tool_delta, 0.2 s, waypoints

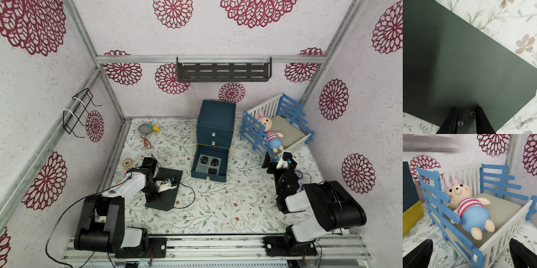R 368 739 478, 14 4 99, 99 1 -14, 94. L -210 861 327, 11 99 7, 35 2 -94, 21. Camera 882, 0 77 64, 100 0 0

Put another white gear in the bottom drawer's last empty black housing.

R500500500500500500500 L497505502497499500501
